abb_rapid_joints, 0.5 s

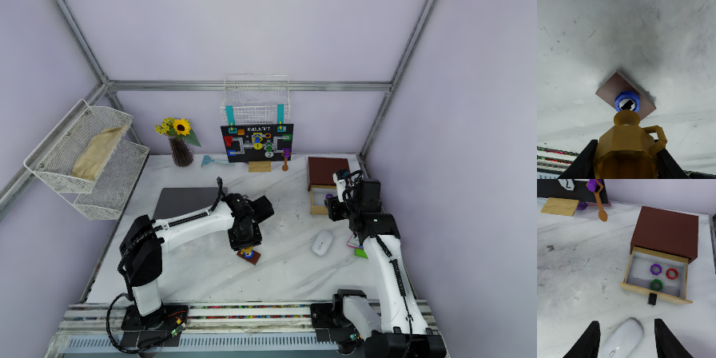R joints -3 57 58 -43 -11 -10, 297 -284 234, 73 15 -67, 21 -98 0, 47. L joints -55 108 89 -70 -1 -71, 203 12 100, 1 -2 -100, 27 -96 2, 44. Camera -130 -54 881, 63 -1 -78, -1 -100 1
T_ROB_R: MoveAbsJ [-3.2,56.9,57.6,-43.3,-10.8,-9.9], vmax, fine, tool0;
T_ROB_R: g_MoveTo 47.2;
T_ROB_L: MoveAbsJ [-55.0,107.7,88.8,-70.3,-0.5,-71.0], vmax, fine, tool0;
T_ROB_L: g_MoveTo 43.7;

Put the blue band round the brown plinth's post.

T_ROB_R: MoveAbsJ [-3.2,57.0,57.6,-43.3,-10.8,-9.9], vmax, fine, tool0;
T_ROB_R: g_MoveTo 47.5;
T_ROB_L: MoveAbsJ [-54.9,108.3,87.1,-68.0,-0.5,-71.1], vmax, fine, tool0;
T_ROB_L: g_MoveTo 0.0;
